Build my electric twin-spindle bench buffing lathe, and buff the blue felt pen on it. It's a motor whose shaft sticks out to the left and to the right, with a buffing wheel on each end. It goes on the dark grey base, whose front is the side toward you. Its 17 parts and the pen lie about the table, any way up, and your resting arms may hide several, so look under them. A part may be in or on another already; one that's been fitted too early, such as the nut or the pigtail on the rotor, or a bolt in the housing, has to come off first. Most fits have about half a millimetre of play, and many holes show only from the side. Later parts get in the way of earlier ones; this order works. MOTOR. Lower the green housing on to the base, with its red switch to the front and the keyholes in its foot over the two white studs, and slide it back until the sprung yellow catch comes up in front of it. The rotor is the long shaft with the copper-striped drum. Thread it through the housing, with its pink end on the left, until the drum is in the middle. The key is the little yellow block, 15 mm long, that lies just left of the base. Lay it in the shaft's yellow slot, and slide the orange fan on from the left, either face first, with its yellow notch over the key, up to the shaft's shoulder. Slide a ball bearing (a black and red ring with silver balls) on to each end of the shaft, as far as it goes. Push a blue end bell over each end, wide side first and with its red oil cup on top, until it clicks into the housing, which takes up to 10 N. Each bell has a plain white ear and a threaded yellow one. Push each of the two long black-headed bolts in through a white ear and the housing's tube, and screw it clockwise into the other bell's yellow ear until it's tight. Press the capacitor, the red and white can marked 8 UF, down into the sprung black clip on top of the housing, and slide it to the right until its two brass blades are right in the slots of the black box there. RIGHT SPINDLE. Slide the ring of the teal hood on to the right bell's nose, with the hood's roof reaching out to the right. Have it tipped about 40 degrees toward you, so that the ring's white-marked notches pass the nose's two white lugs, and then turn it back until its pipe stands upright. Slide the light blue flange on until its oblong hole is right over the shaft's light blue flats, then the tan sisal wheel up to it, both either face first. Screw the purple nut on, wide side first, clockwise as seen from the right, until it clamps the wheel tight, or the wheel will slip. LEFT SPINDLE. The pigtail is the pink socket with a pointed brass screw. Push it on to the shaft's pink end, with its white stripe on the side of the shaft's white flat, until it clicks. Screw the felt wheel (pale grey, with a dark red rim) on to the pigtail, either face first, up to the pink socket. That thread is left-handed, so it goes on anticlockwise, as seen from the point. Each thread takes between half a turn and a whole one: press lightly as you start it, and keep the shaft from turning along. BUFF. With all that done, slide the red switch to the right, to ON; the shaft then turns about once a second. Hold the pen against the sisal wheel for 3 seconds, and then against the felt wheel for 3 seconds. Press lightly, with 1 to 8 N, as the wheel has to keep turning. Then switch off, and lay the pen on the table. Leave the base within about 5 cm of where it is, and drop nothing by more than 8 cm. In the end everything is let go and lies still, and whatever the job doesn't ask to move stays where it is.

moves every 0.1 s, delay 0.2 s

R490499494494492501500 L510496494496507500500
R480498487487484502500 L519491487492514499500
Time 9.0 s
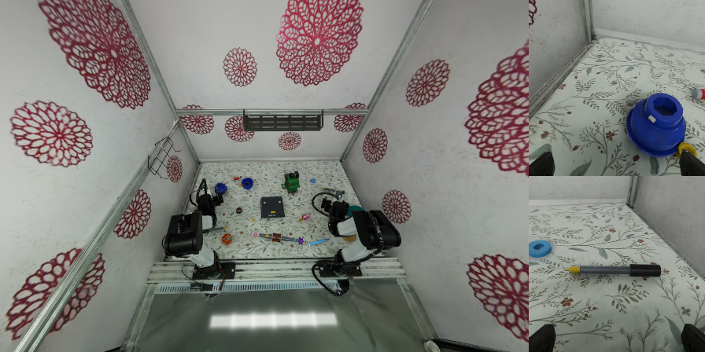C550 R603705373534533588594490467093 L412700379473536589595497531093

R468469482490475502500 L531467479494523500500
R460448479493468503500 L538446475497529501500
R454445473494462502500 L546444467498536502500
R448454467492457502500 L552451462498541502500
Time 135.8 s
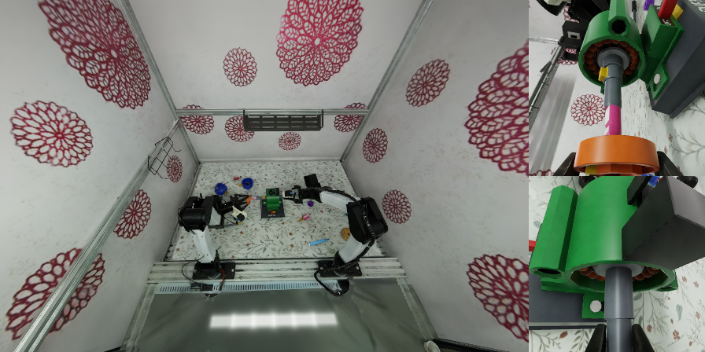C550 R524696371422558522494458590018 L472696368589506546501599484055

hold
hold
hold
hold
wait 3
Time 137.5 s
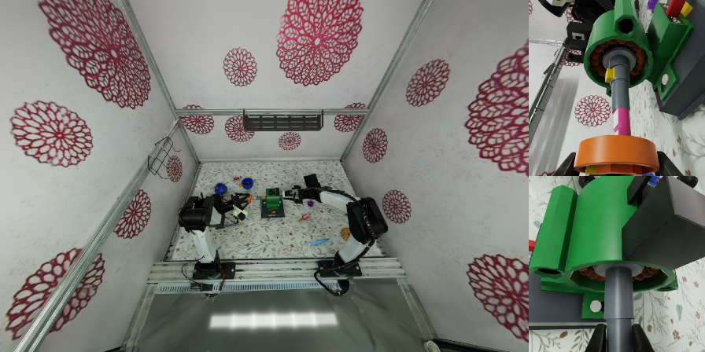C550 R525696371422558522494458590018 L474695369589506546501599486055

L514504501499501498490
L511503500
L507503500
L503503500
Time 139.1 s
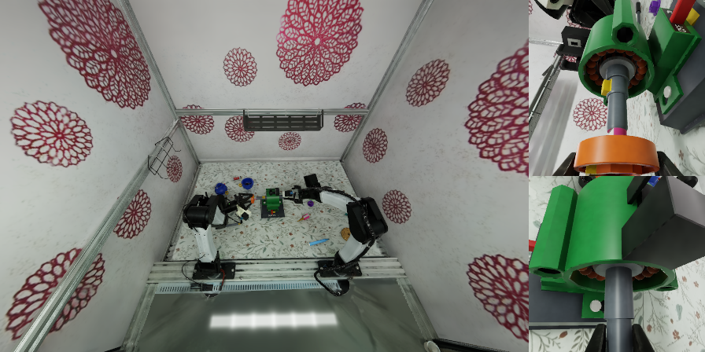C550 R525696371422558522494458590018 L478696369589504546503599485055

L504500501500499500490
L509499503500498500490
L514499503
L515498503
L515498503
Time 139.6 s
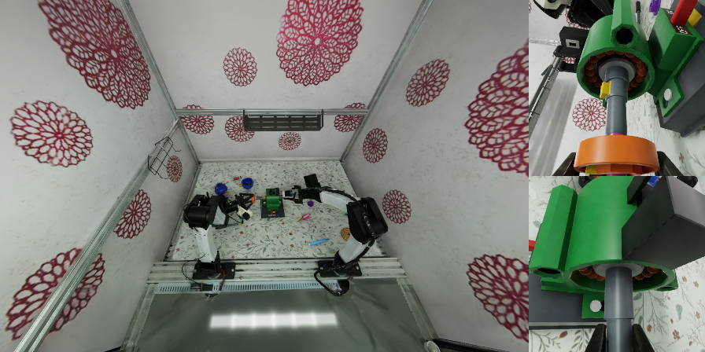C550 R525696371422558522494458590018 L481696369589505546502599485055

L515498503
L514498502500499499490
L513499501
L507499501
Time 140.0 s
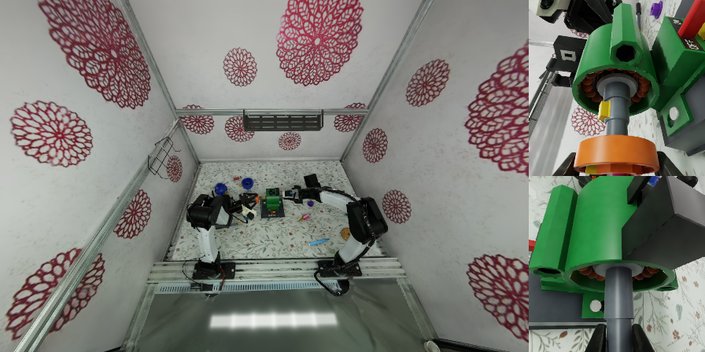C550 R525696371422558522494458590018 L486695369589505546502599485055

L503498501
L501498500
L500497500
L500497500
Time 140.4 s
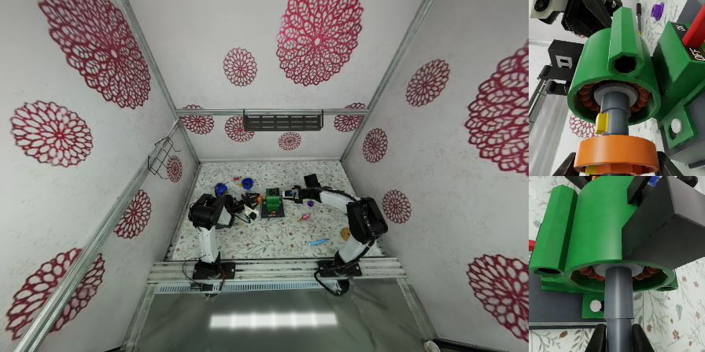C550 R525696371422558522494458590018 L488696370588505547503599484055

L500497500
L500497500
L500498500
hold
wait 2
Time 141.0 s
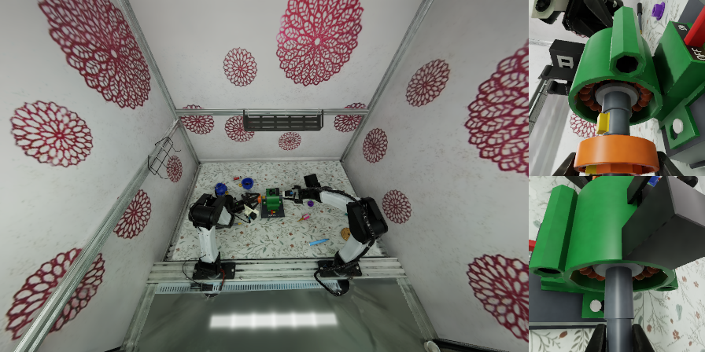C550 R525696371422558522494458590018 L488695370588504547503599485055

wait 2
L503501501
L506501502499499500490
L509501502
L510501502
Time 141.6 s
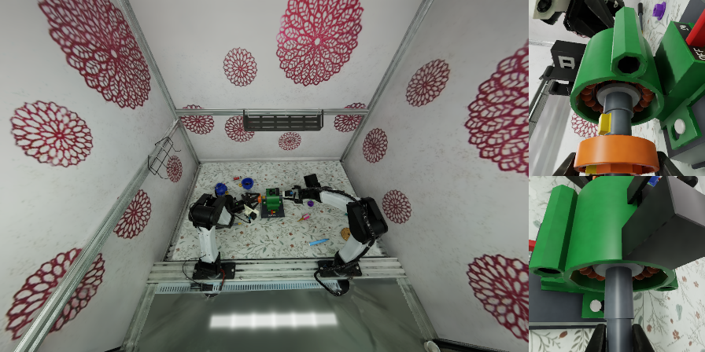C550 R525696371422558522494458590018 L489695370588504547503599485055

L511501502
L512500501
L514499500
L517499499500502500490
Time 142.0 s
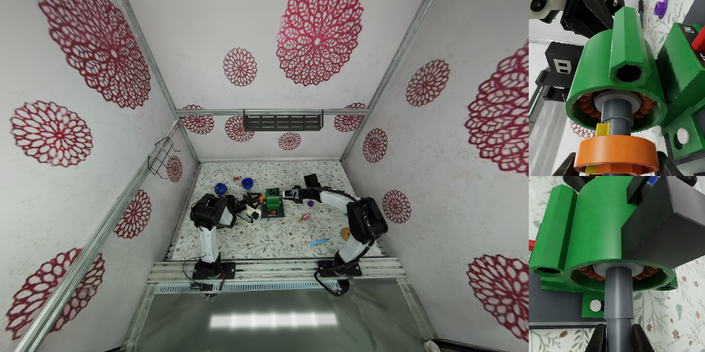C550 R525696372422558522494458591018 L491695370587504549503599485055

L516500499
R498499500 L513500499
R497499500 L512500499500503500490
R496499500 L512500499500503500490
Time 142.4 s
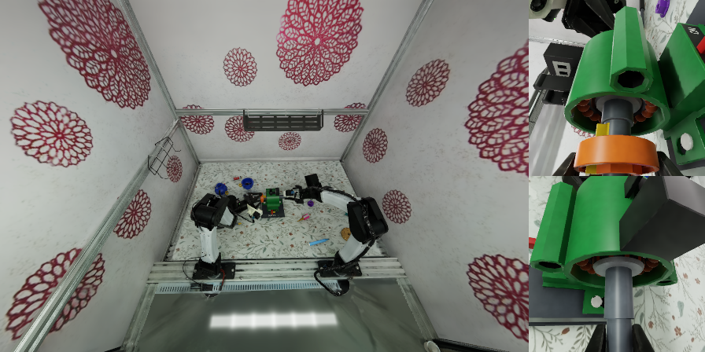C550 R526696372422558522495460591018 L492695371587504550504599485055

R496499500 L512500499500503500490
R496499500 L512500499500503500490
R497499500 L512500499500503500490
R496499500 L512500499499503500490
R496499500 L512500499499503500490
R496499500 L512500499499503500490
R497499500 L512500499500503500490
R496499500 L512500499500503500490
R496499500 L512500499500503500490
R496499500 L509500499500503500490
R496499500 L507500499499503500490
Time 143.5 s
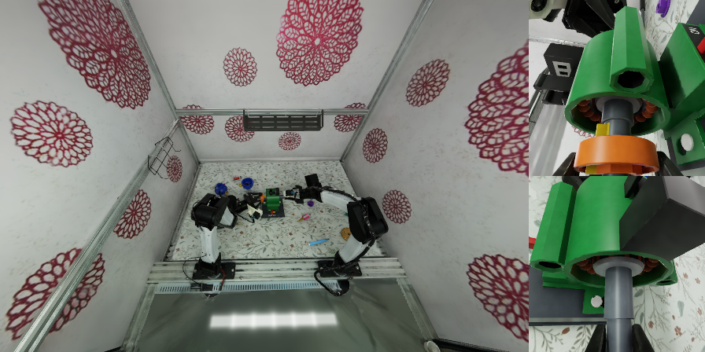C550 R526696372422558522495460591018 L492695371587504550504599486055

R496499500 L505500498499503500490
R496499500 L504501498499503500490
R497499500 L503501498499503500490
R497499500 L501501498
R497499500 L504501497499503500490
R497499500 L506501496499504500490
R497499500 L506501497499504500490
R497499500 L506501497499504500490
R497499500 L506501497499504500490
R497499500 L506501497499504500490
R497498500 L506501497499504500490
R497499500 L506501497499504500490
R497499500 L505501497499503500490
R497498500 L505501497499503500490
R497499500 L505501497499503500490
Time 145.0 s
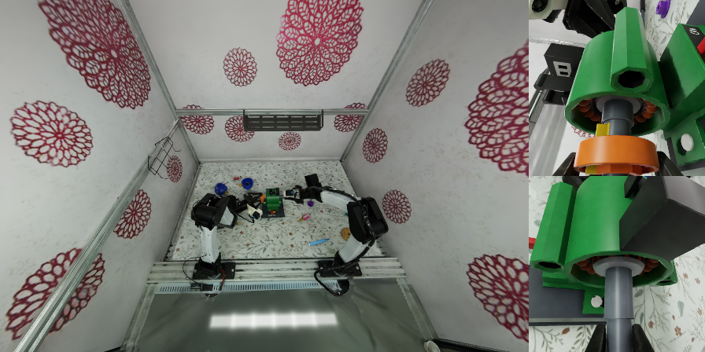C550 R526697372422558522495460591018 L492695371587504549504599485055

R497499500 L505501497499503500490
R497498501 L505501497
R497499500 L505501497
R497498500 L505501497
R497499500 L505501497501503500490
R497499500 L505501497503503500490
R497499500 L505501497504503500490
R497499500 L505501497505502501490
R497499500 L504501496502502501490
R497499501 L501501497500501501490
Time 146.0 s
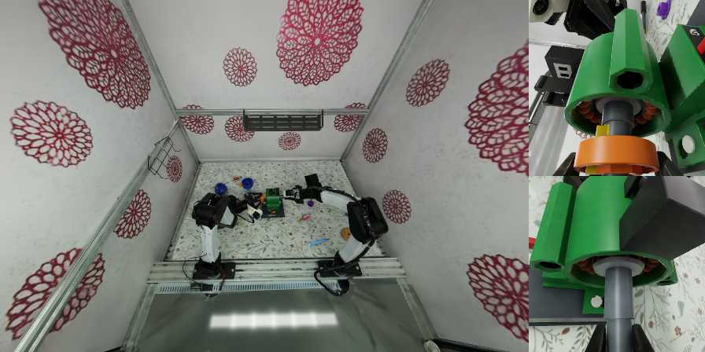C550 R526697371422558522495460591018 L493695371588502548504599487055

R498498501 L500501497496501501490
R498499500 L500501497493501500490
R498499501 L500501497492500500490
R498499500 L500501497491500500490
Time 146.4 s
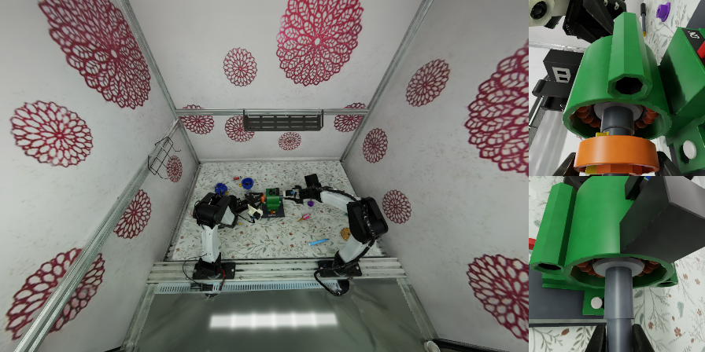C550 R525697371422558522495459591018 L493695371588503547504599487055

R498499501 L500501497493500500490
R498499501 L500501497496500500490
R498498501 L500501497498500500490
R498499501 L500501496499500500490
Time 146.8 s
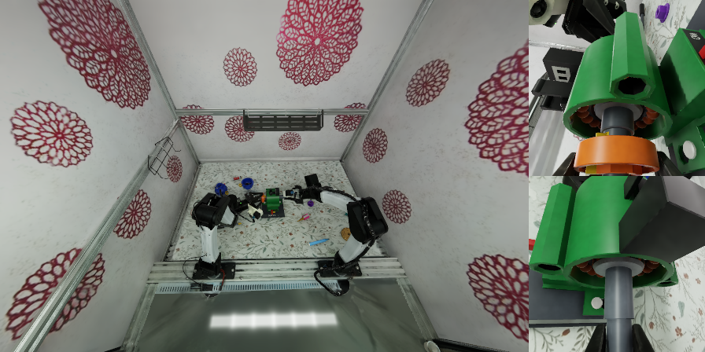C550 R525697371422558522496460592018 L493695371588504547504599485055

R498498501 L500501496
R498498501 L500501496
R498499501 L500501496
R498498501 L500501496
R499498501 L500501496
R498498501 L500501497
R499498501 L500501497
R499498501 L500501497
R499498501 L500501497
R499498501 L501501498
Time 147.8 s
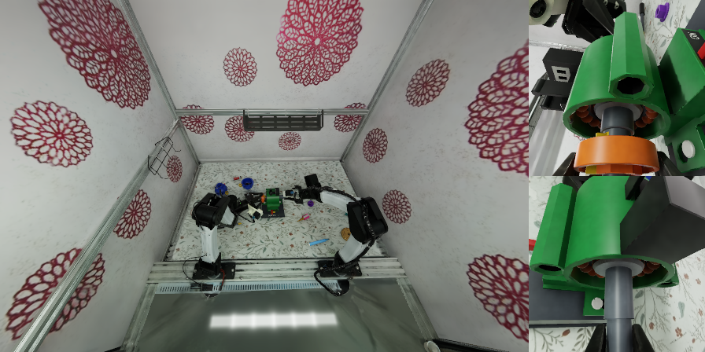C550 R525697371422558522495460591018 L493695370588504548504599486055

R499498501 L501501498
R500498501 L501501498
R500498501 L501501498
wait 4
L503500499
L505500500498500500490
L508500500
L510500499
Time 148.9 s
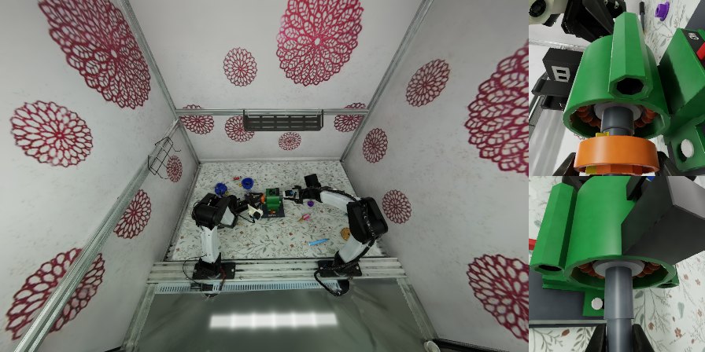C550 R525697371422559522495459591018 L493695370587504548504599485055

L510500499
L509500500
L509501500
L509500500
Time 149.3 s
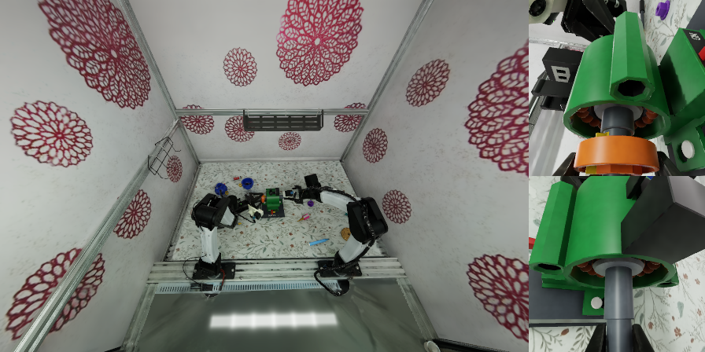C550 R525697372422559522495459591018 L493695370587504549504599485055

L509501500
L509501500
L509501500
L509501499
L509501500
L509500499
L509500499
L509501499
L509501500
L509501499500502499490
L509501499502502499490
L509501499503502499490
L509500499505502499490
L509500499503502499490
L509500499501502499490
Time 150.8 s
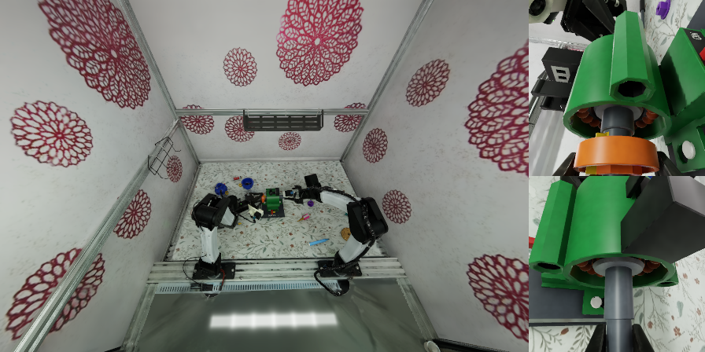C550 R525697372422559522495459591018 L493695370587504550504599486055

L508500499498502499490
L509500500495502499490
L509501500493502499490
L509501500492502499490
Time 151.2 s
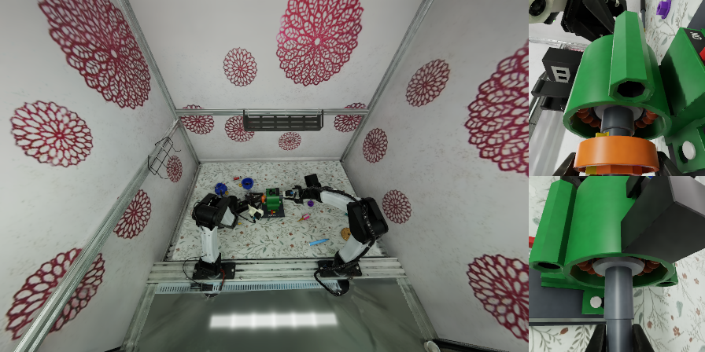C550 R525697372422559522495458591018 L493695370587504550504599486055

L508501500495503499490
L508501499497503499490
R499499500 L508501499499503499490
R499499500 L508501499500503499490
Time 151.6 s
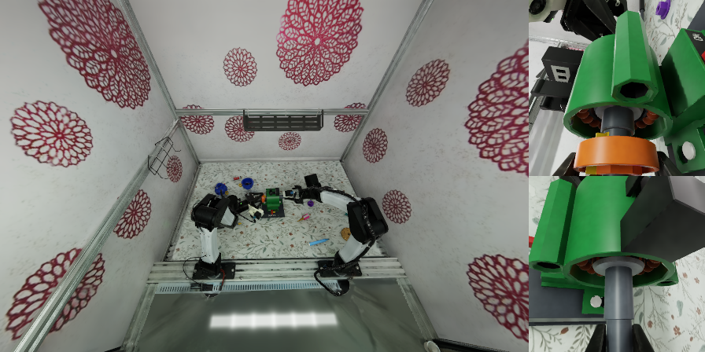C550 R526697372423559523495459591018 L493695370586505550504599484055

R499499500 L508501499500503499490
R499499500 L508501499500503499490
R499498500 L508501499500503499490
R498498500 L508501499500503499490
R499499500 L508501499500503499490
R498499500 L508501499500503499490
R498498500 L508501499500503499490
R499499500 L508501499500503499490
R498498500 L508501499500503499490
R498499500 L508501499500503499490
R499499500 L508501499500503499490
R499499500 L508501499500503499490
R498498500 L508501499500503499490
R499499500 L506501498500503498490
R499499500 L503501497500504498490
R498499500 L500502497499503498490
R498498500 L496502498499503498490
R499499500 L497502498499503498490
R499499501 L497502498499503498490
R500498501 L498502498499503498490
L498502498499503498490
L498502498499503498490
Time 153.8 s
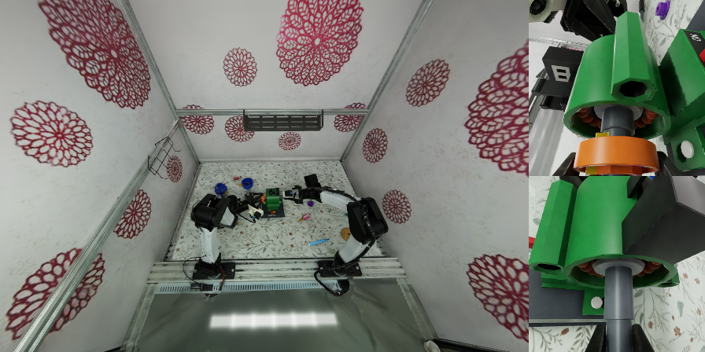C550 R525697371423559522495459591018 L493695370587505550504599484055

L499502498499503498490
L499501498499503498490
hold
hold
hold
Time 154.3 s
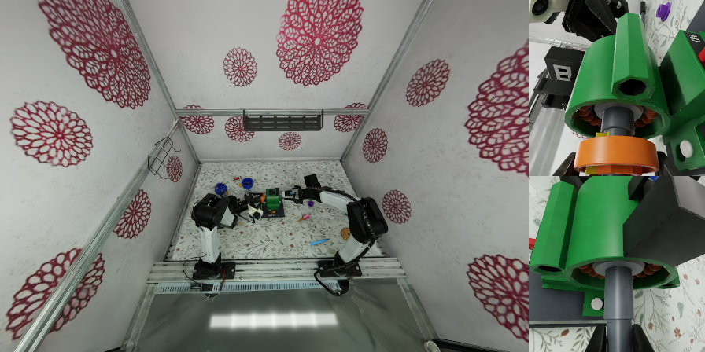C550 R525697371422559522494458591018 L493695370587504548505599484055

hold
hold
hold
L503501501500499501490
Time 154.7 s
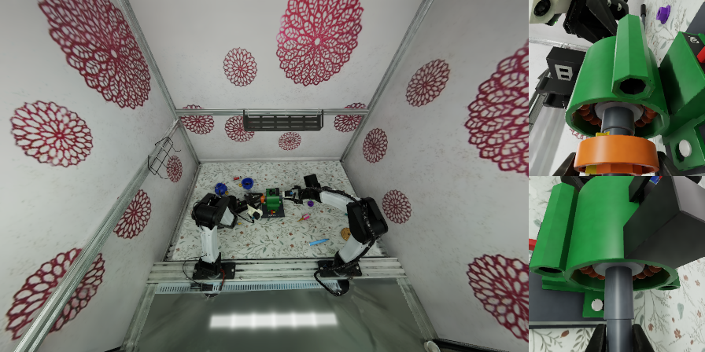C550 R525697371422559522494458591018 L492695370588503548505598483055

L505501502
L508501502
L511500502
L511500502
L510500502
R497499500 L508500501
R498499500 L508500501
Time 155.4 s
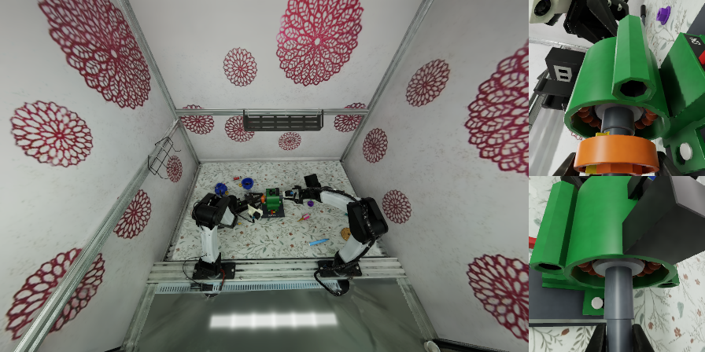C550 R525697371422559522494459591018 L493695370588503547505598483055

L508500501
R498499501 L507500501
R498499501 L506500501
R498499501 L506500500
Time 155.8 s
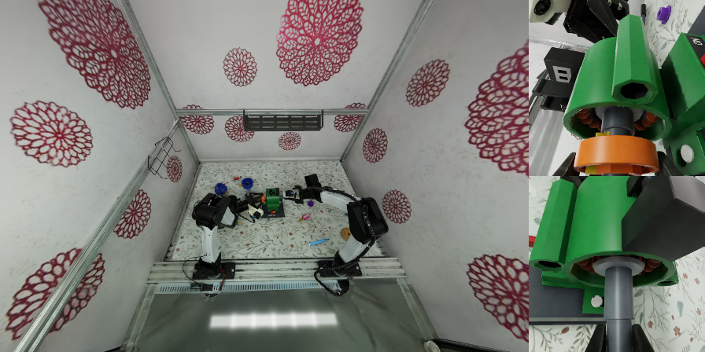C550 R526697371422559522495459591018 L494695370588504548506598483055

R498499501 L506500500
R498499501 L506500500
R498499501 L506500500
R498499500 L506500500
R498499500 L506500500
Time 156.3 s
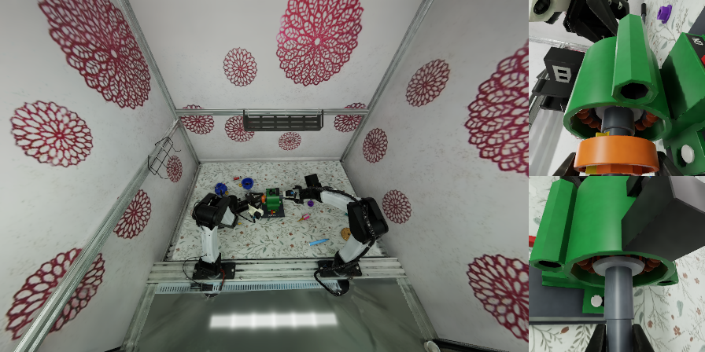C550 R526697372422559522495459591018 L494695370587504548506598483055

R498499500 L506500500
R498499500 L506500500
R497499500 L506500500
R498499500 L506500500503500501490
R498499500 L506500500505500501490
R497499500 L506500500506500502490
R498499500 L506500500508500502490
R497499500 L506500500505500502490
R497499500 L506500500504500502490
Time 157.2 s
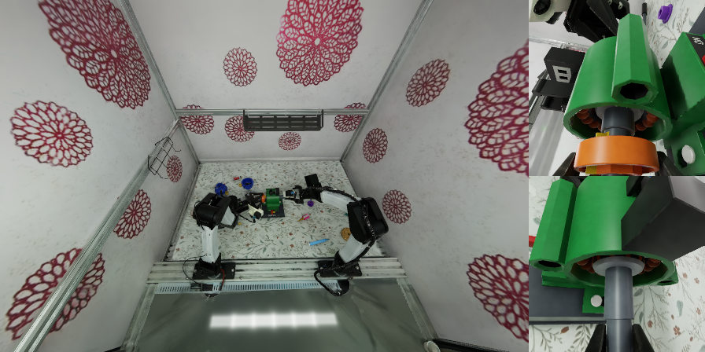C550 R526697372422559522495459591018 L494695370587503548506598483055

R497499500 L506500500500500502490
R497499500 L506500500497500502490
R497499500 L506500500496500502490
R498499500 L506501500495500502490
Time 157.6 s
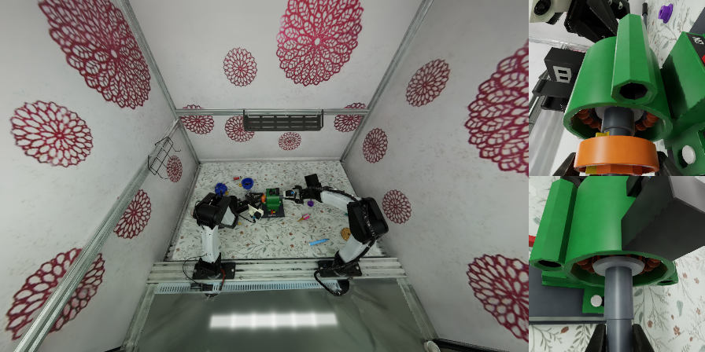C550 R526697372422559522495459591018 L494695370587503548506598484055

R497499500 L506501500497500501490
R497499500 L506501499499500501490
R497499500 L505501499501500501490
R497499501 L505501499502500501490
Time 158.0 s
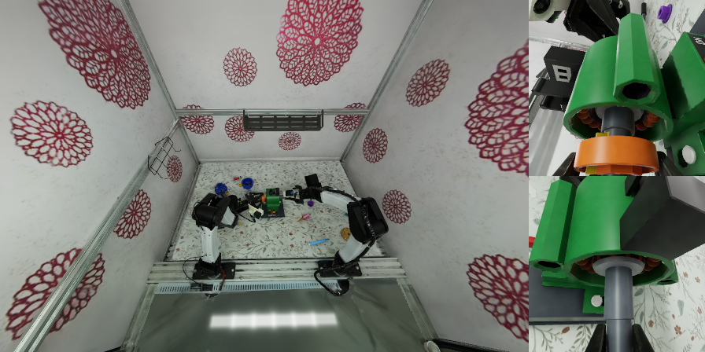C550 R526697372422559522495459591018 L494695370587504548506598482055

R497499500 L505501499
R497499501 L505501499
R497499500 L505501499
R497499500 L505501499
R497499500 L505501499
R497499501 L506501499
R497499500 L506501499
R497499500 L505501499
R497499500 L505501499
R497499501 L505501499
R497499500 L505501499
R497499500 L506501499
R497499500 L506501499
R497499500 L501501498
R497499501 L496502497
R497499500 L496502497
R497499500 L497502497
R497499500 L497501497
R497499500 L497502497
R497499501 L497502497
R498499501 L497502497
R498499501 L498501497
L498501498
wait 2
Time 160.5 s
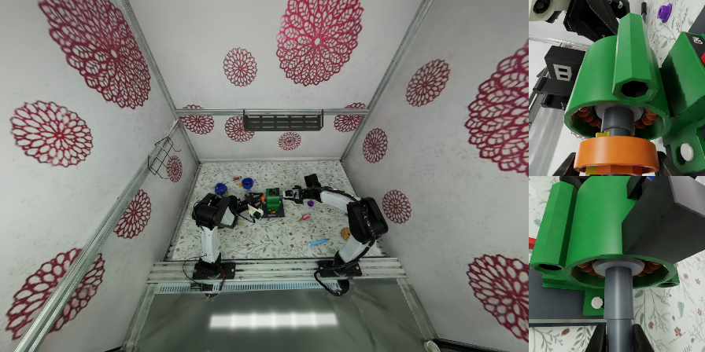C550 R525697371422559522495459591018 L493695370587504549506598483055

hold
hold
hold
L503501499
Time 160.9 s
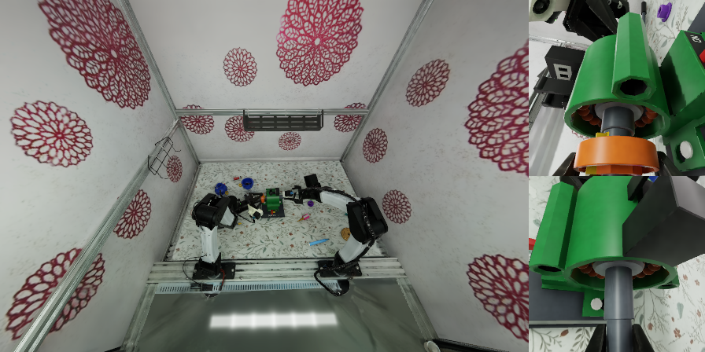C550 R525697371422559522494458591018 L493695370587504549505598483055

L506501500
L508501500
L510501501
L512500500
L515500500
L514500500
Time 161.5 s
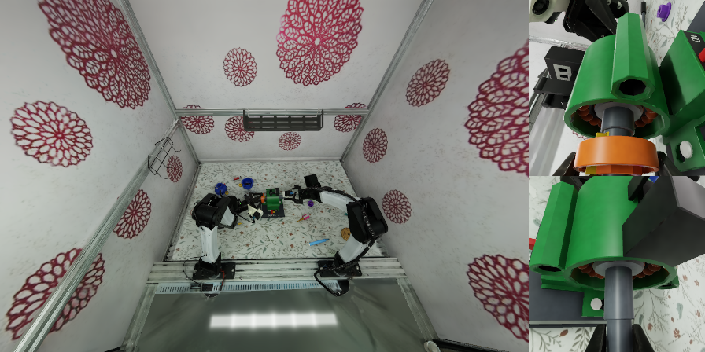C550 R525697371422559522494458591018 L493695370587503549505599484055

L513500500
L513500500
L513500500
L513500500
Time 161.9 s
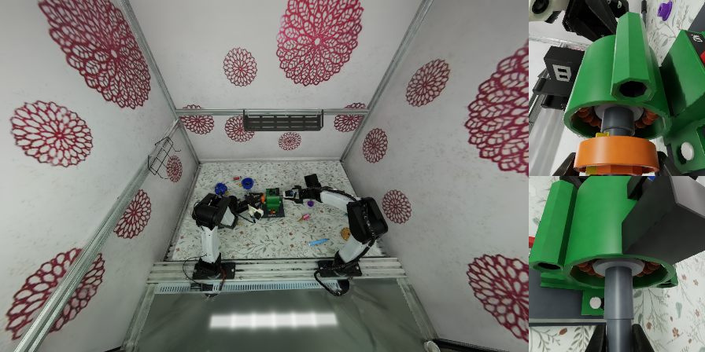C550 R525697372422559522494457590018 L493695370587503550505599484055

L513500500
L513500500
L513500500
L513500500
L513500500
L513500500
L513500500
L513500500
L513500499501502501490
L513500499503502501490
L513500499504502501490
L513500499506502501490
L513500499503502501490
L512500499501502501490
L511500500497501501490
L511500500494501501490
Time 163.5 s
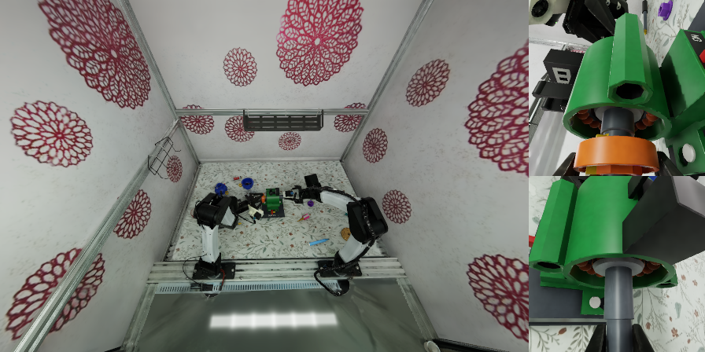C550 R525697372422559522494457590018 L494695370587502549505599487055

L511500500492501501490
L511501500491501500490
L511501500494502500490
L511501500496502500490
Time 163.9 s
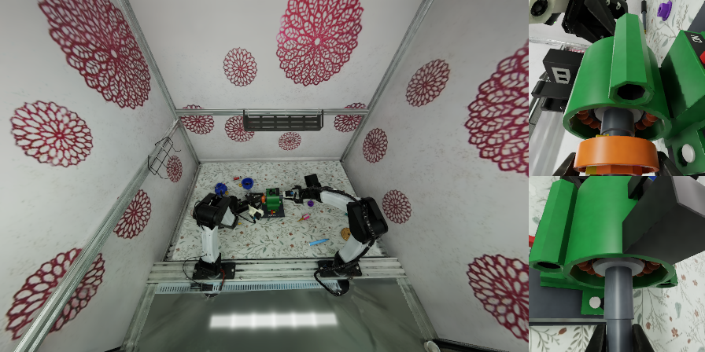C550 R525697372422559522494457590018 L494695370587504549505599485055

L511500499498502500490
L511500499499502500490
L511500499
L511500499
L511500499
L511500500
L511500499
L511500499
L511500499
L511500499
L511500500
L511500499
L511500499
L511500499
L511500500
L511500499499502500514
L511500499499502500510
L511500500499502500508
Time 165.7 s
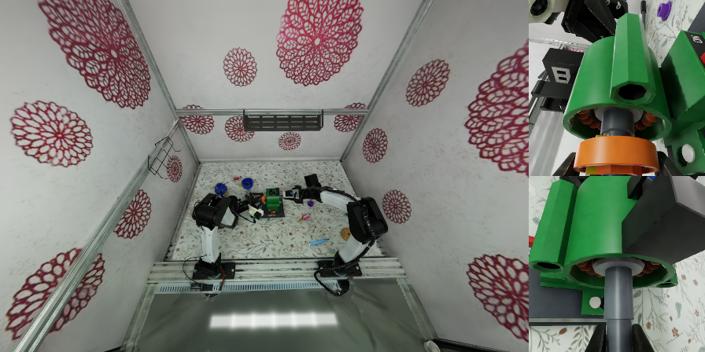C550 R525697372422559522494457590018 L494695370587504549505599485055

L500499511501495500500
R501500499497501500490 L497499513501494500500
L498499513501494500500
L498499511501495500500
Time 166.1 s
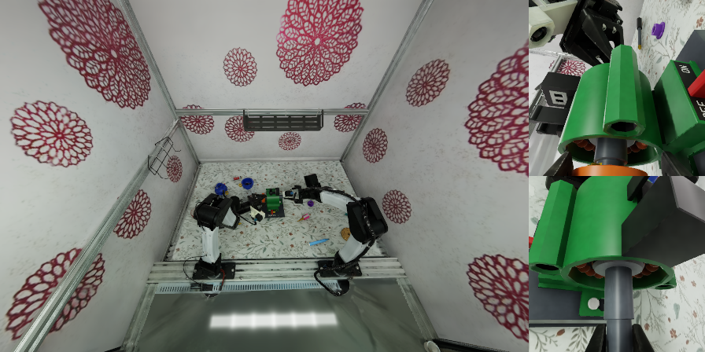C550 R525696372422558523494456590018 L497696367590504543504598483065

L498498511501495500500
L494499510501495501500
L490499509502496501500
L485500508502497501500
L480501507502497502500
L474502509502496502500
L469502513502494502500
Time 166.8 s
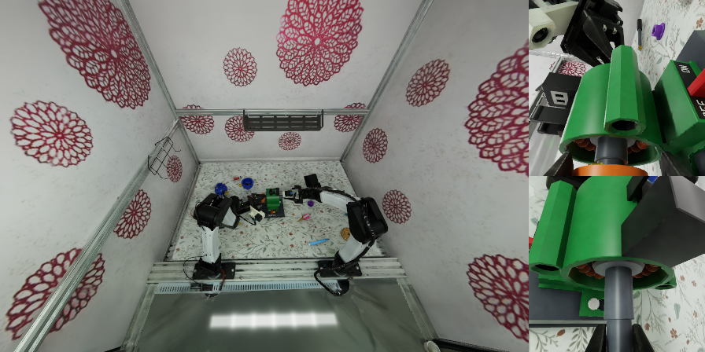C550 R525696372422558523494457590018 L497695366591504541504599483065

R501501497 L474502513502493502500
R501501498 L481501511502493502500
R501501498 L488501508502494502500
R501501498 L489500508501494502500
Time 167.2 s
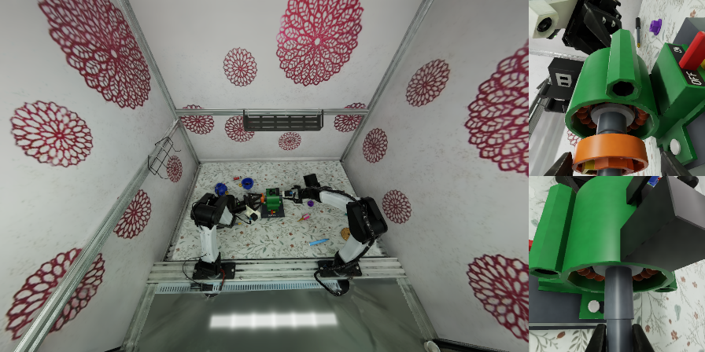C550 R524696372422558522494457590018 L492696368591504541503599484065

R501501498 L489500508501494501500
R501500498 L489500508501494501500
L490499508501494501500
L492499507501494501500
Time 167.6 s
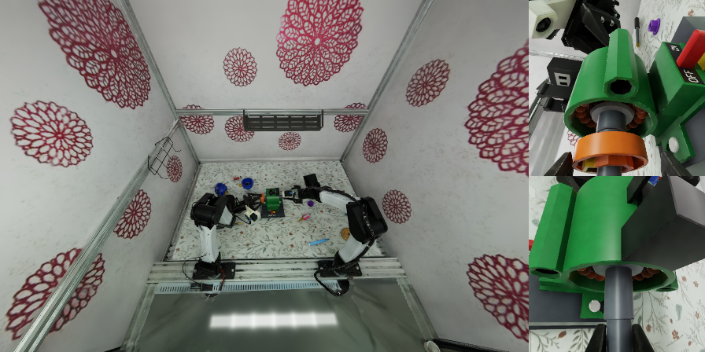C550 R524697372422559522494458590018 L491696368591504541502599484065

L494499505501495500500
L497498503501497500500
L499496502
L501494501
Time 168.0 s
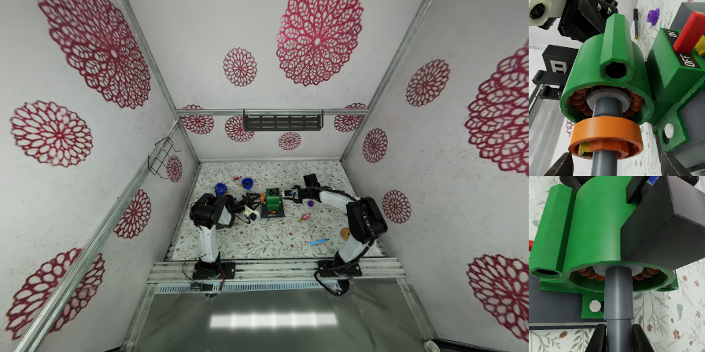C550 R524697372422559522494458591018 L489698369589506545502599483065

L501494500
L501494500
L502494500
L501495500
L501495500
L501496500
L501496500
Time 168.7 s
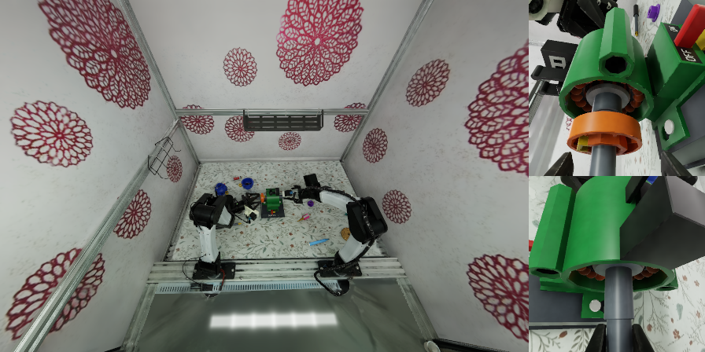C550 R525696372422559522494458591018 L489697369589506546502599484065

L501497500
L501498500
hold
hold
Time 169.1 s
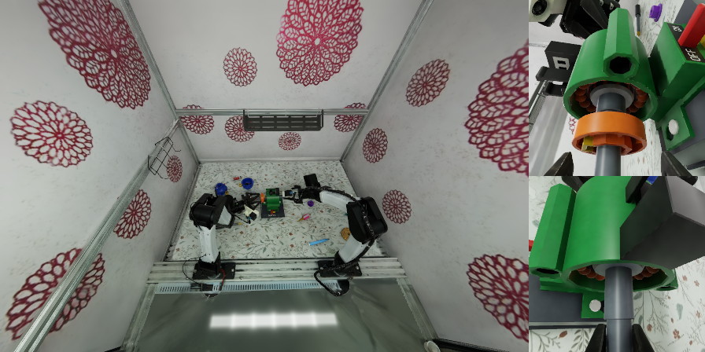C550 R525696372422559522494458591018 L489696370589505546502599485065

hold
L500499501500500500460
L498500501500499500460
L497499502500498501479
L497499502
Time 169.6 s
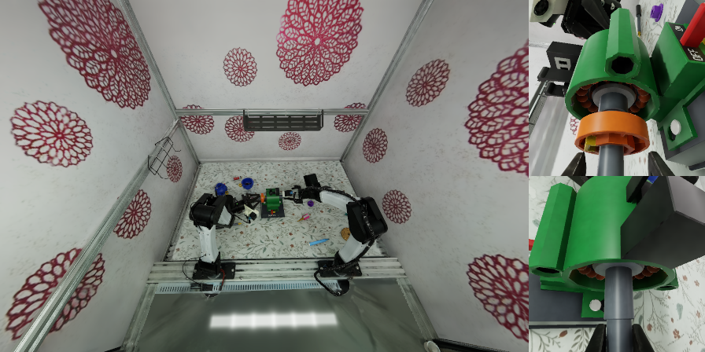C550 R525697372422559522494458591018 L489696370589505546503599485026

L499500502
L502504501
L504506502497498501500
L505506503497497501500
